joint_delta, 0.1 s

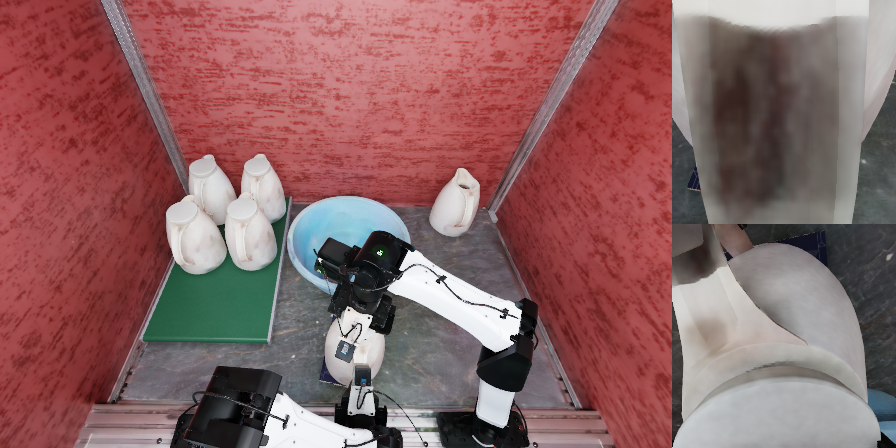R joints 60 108 117 -96 0 -98, 170 -8 228, 3 4 -100, 38 92 5, 77. L joints -103 108 72 -69 -54 -109, 65 -9 112, 83 -4 -56, -5 -100 1, 23. Camera -125 66 867, 67 -3 -74, -2 -100 3

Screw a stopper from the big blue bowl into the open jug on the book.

R499498498500499499480 L500500500500500499477
